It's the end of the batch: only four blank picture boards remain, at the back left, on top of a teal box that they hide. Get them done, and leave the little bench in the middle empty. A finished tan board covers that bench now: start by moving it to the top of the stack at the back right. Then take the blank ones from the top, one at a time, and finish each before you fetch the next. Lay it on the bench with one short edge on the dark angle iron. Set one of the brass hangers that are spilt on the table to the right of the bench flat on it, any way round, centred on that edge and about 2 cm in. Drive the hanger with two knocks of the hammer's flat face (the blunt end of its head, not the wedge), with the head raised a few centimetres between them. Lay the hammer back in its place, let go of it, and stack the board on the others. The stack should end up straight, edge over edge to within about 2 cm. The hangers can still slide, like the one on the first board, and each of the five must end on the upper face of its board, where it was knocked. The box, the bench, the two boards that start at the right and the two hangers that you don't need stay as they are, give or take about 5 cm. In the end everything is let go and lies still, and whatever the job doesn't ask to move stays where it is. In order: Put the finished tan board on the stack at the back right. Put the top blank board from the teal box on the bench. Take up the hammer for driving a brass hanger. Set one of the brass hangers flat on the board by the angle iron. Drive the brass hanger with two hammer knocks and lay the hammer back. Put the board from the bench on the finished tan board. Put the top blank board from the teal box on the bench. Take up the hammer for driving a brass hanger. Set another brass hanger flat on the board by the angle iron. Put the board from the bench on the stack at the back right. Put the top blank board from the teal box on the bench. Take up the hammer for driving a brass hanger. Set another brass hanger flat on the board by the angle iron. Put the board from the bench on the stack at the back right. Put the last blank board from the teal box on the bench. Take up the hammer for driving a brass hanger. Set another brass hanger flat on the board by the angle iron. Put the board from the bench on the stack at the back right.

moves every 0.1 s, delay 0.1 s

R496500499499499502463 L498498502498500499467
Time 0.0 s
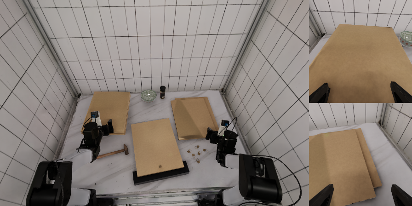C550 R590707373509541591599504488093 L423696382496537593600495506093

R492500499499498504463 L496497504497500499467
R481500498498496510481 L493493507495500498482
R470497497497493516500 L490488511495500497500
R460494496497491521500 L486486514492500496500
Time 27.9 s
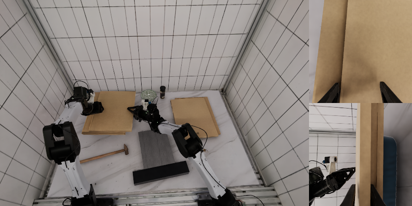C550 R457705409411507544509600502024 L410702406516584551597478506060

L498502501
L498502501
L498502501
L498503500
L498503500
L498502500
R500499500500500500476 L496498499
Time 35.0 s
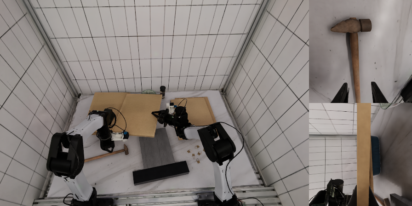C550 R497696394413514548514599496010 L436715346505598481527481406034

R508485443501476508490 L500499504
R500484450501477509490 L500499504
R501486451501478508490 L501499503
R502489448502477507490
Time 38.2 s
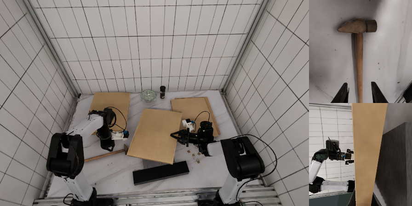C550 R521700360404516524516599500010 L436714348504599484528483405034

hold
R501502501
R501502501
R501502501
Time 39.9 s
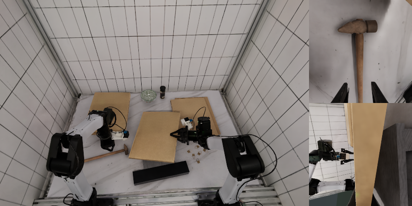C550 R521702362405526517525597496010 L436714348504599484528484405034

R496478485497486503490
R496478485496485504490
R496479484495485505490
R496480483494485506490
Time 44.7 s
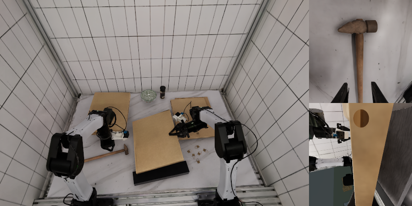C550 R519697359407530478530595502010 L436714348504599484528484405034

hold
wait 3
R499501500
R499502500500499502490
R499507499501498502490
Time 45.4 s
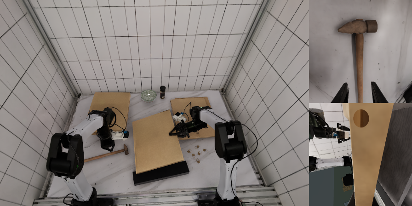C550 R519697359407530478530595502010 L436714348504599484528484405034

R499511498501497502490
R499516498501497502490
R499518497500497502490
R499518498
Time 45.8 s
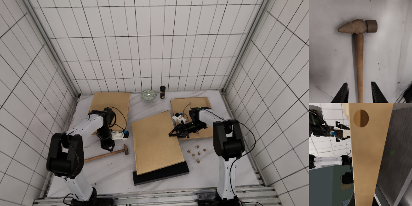C550 R519700359407529476529596505010 L436714348504599484528484405034

R499518498
R499514498
R499513498
R500511498500500500506
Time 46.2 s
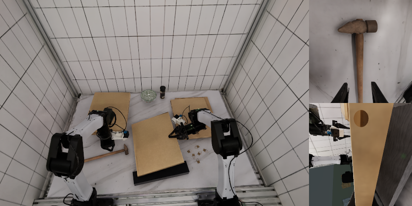C550 R519704359407528475528596505010 L436714348504599484528484405034

R500511498
R500511497
R500511496
R500511496
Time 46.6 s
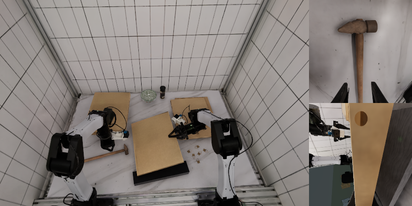C550 R519704359407528476527596506010 L436714348504599484528484405034

R500511496498499499514
R501510496
R502512496499499496495
R503515495499498494486
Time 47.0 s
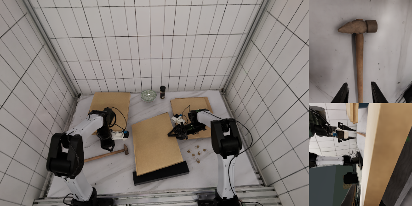C550 R518703360405523477522597506018 L436714348504599484528484405034

R503514495498498493492
R503510497499498494500
R503506498500498495500
R502505498500499496500
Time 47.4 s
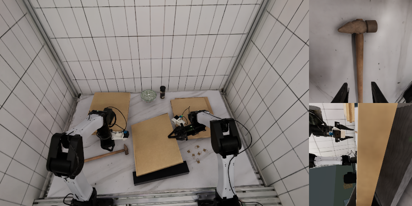C550 R518705359406524476524597504012 L436714348504599484528484405034

R503508498502500493536
R503510499503501491536
R505517499505504486519
R507516502509505482500
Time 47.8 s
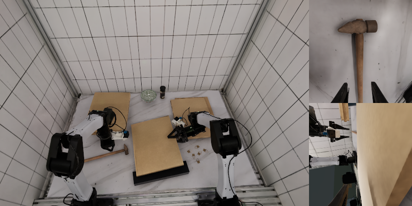C550 R519709358407529476529596504047 L436714348504599484528484405034

R508515504511507479500
R507516508512508477500
R506520509512509477500
R506521510513509477500
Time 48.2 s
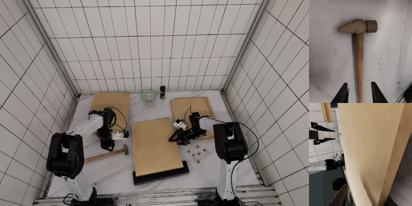C550 R522716356414548484548588508047 L436714348504599484528484405034

R510511512511507482500
R513500515510506486500
R518493516509505490500
R520490514507504492500
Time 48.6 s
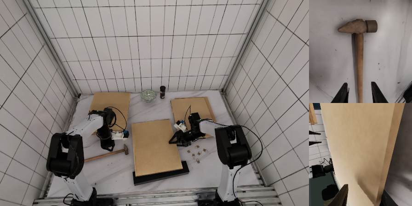C550 R523718356420559490558581511047 L436714348504599484528484405034

R522486513506503494500
R524484513506502494500
R526490507503506489495
R527496500500511483495
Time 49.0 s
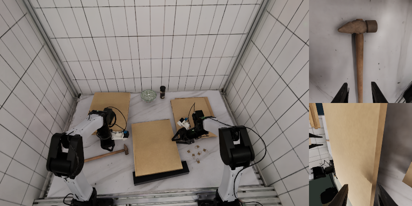C550 R528714359420559493559580509046 L436714348504599484528484405034

R529502495497515478500
R531507492495519476500
R533511493493521475500
R535513494492523474500
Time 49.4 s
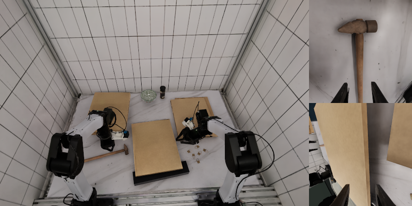C550 R534712356429570499570571500043 L436714348504599484528484405034

R535513495492523474500
R536512495493524474500
R537512493492524474500
R537511493493524473500
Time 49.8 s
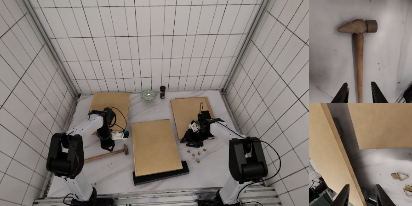C550 R542714353446584505581554478043 L436714348504599484528484405034

R538510493493524473500
R537510492493524473500
R537509491493523473500
R536508491493522474500
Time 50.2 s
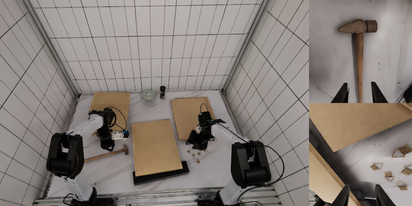C550 R550716351465593505584534458043 L436714348504599484528484405034

R530506493495518478500
R528504495497516480500
R525503497499514482500
R524502498499513483500
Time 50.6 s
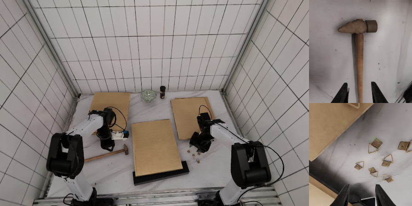C550 R555718348477597502581520446043 L436714348504599484528484405034

R523501499500512483500
R520501500500510485500
R520501500501509485500
R520500501501509485500
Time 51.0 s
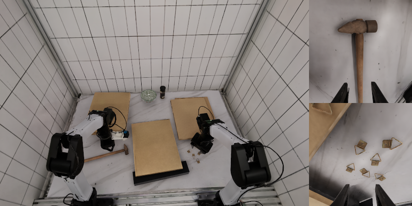C550 R558718346486599499577511438043 L436714348504599484528484405034

R520500501501509486500
R517500502501507487500
R514500504502505489500
R513499505503503490500
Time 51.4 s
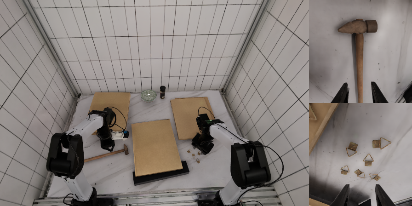C550 R560719345491600498575506434043 L436714348504599484528484405034

R512499506503503491500
R511499506503502492500
R511499506503502492500
R510499506503502493500
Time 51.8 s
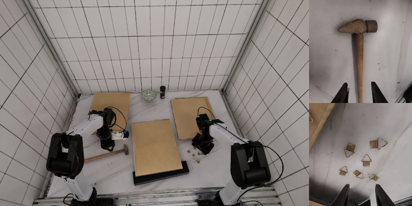C550 R561719345493600498574504433043 L436714348504599484528484405034

R508499506503501494500
R506499505503501496500
R503499505502500497500
R501499504
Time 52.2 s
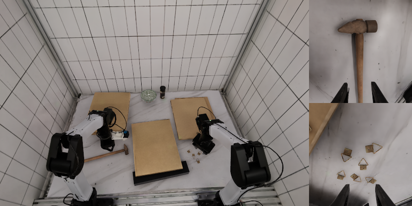C550 R563719346498600500573501432043 L436714348504599484528484405034

R500499503
hold
hold
hold
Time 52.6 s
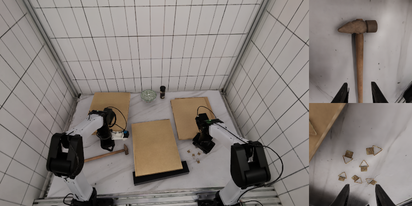C550 R563718347499600501573501432043 L436714348504599484528484405034

R500505499 L499505499
R502509498 L499510499
R504517497 L500519497
R506524494 L500524497
R506525491 L500524499
R505524493 L501522501
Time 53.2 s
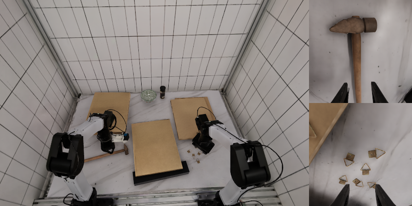C550 R563722347499600502573502432043 L436720346504598483528483406034

R504520495 L501520503
R503518496 L501520502
R503517495 L501519501
R503517494497499501500 L501518500
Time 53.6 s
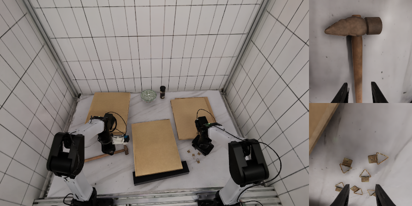C550 R564725347499600503573503432043 L436723346504599485528485405034

R504517493497499501500 L501517500
R504515492497500501500 L500515499
R503515492497499501500 L500515499
R502514492496499501500 L500514499
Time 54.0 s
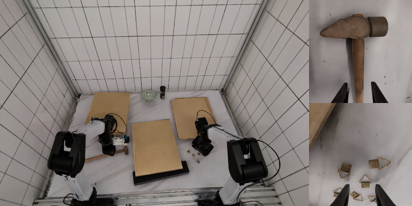C550 R564728348499600504573504432043 L436726346505599486528485405034

R502513492496499500500 L501513499
R502511491496499500500 L500511498
R502509491496499501500 L500509498
R502509490496499501500 L500508498
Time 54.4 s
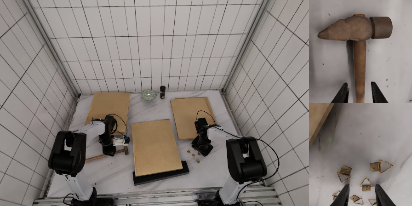C550 R564729348499600504573503432043 L436727346505599486528485405034

R502509490496499501500 L500508498497500500466
R501508491497500501500 L500507498497500500466
R500505494 L500506498498500500485
R500505494 L500506498498500500486
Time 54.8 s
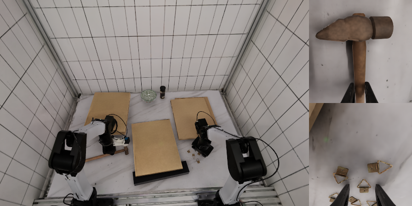C550 R564730347499600502574502432043 L436728346505599486528485405015

R500505495 L500506498498500500486
R500505494 L500506498
R500505494 L500506498
R500505495 L500506498
R500505494 L500506498
R500505495 L500506498
R500505494 L500506498
R500505494 L500506498
R500505494 L500506498
R500505494 L500506498
R500505494 L500506498
R500505494 L500506498
R500505495 L500506498
R500505494 L500506498
R501503495498500501470 L500506498498500500514
R503502496498500501470 L500506498498500500507
R502502497498500501484 L500506498498500500505
R500501498499500501494
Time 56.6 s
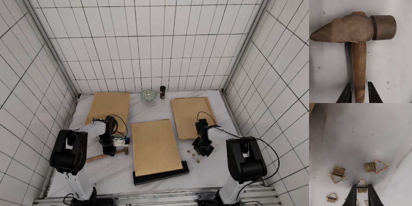C550 R565730346499600501574502432020 L436730346504599484528483405022

R500501499499500500494
R500502499499500500494
R500497499499500500504
R500492499
R501479499
R500467499
R488460497501497500500
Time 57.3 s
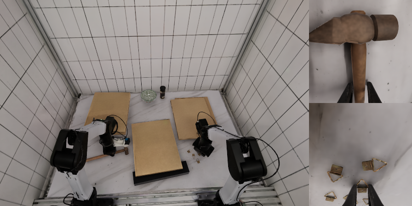C550 R565729345499600499574500432020 L436730346504599484528483405022

R476459492502495501500
R468462486501493501500
R474472487500495500500
R473476487500497500500 L501498500500500500478
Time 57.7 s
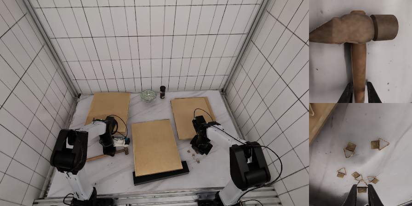C550 R557719343499600500579501439020 L436730346504599484528483405022

R470476486500497501500 L501499500500500500478
R462473485501495501490 L500498500500500500485
R471475490502497501504 L500498500500500500485
R471478489502498501500 L500498500500500500485
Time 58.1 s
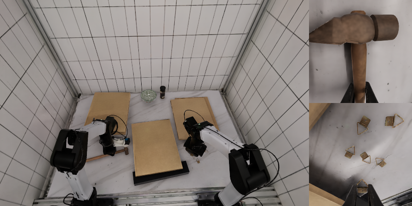C550 R549715339499600499583500444020 L436730346504599484528483405015

R469481487501497501500
R462480484501495501500
R469482489502497501500
R470485489501498501500
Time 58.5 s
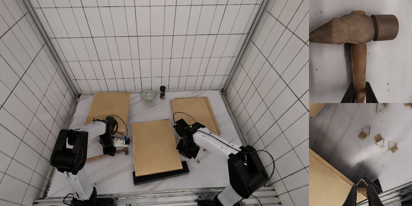C550 R539712335499600499587500451020 L436730346504599484528483405015

R468489487501497501500
R461490484500495501500
R469493487500496501500
R470495488499497500500
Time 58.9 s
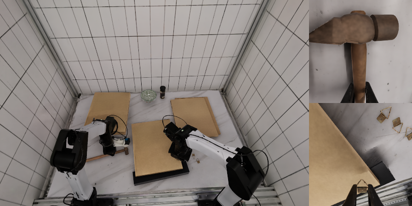C550 R527710330499600500591502460020 L436730346504599484528483405015

R468497487499497500500
R460497486500496500500
R468497488500496501500
R469497488500497501490 L500499502
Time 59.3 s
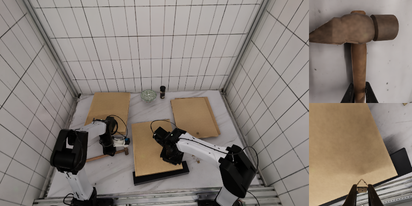C550 R518711326499600500594500465020 L436730345504598483528482406015

R466498488500497501504 L500499502
R462498488500496501500 L501499503
R465499487500495501500 L501499503
R473498490 L501499503
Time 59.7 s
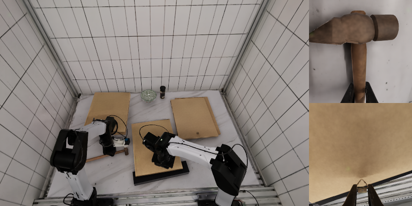C550 R507712321499600499596500473020 L436730345504598483528482406015

R484501495 L501499503
R490505497 L501499503
R494509498 L500499503
R495512498 L500499503
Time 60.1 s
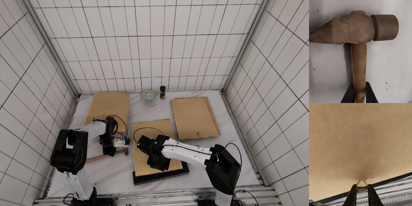C550 R503713321499600500596501473020 L436729345504598483528482406015

R497513497 L500499502
R497511497 L500500502
R497506497
R497503497
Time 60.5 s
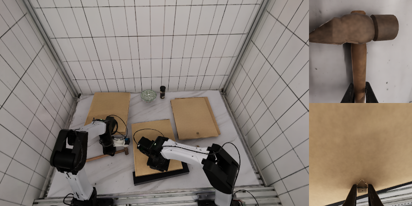C550 R503717321499600500596501473020 L436729345504598483528483406015

R498502497500500500514
R498502496500500500511
R499502496499500500506
R503502495
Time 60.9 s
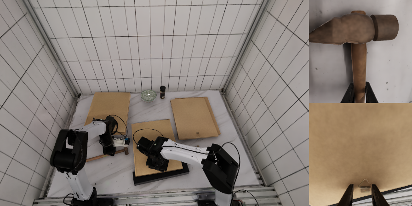C550 R502717321497600501596503473031 L436729345504598483528483406015

R503502495
R503502495
R503501495
R502499495
R503496496
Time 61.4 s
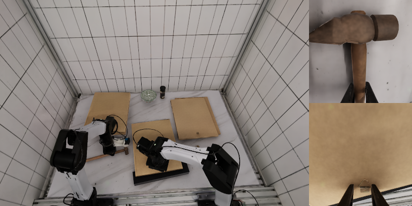C550 R502717321497600501596503473030 L436729346504599483528483405015

R503493496
R503484496
R503476496
R506474510506501506526 L500493499
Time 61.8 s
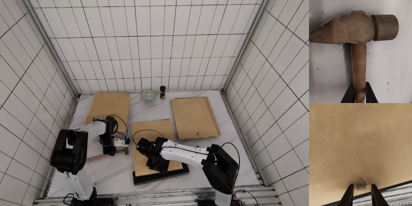C550 R504716318501600497596498473030 L436729346504599484528483405015

R508473525513502515526 L500485499
R512470533517502520514 L500471499505500501490
R511466540520502522500 L501459498509500502490
R501468539519500520500 L500463495509500502490
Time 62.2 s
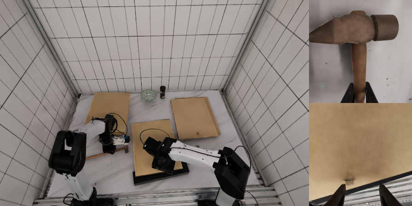C550 R510713320493600502595507470055 L436724347505599488528487405015

R500465539520499520500 L513467486511501504490
R503462541522498521500 L525474478512501505490
R505459541522499521500 L534482471512500505490
R504457539521499521500 L534489469511498504490
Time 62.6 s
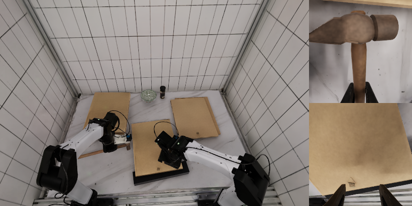C550 R515708327479597515592525470055 L443712345503600504524503403015

R500459536520498520500 L530495474510495504490
R497466529517497515500 L520501483507494504490
R499467529517497515500 L521500485509494504490
R500465531519498516500 L523498485511494504490
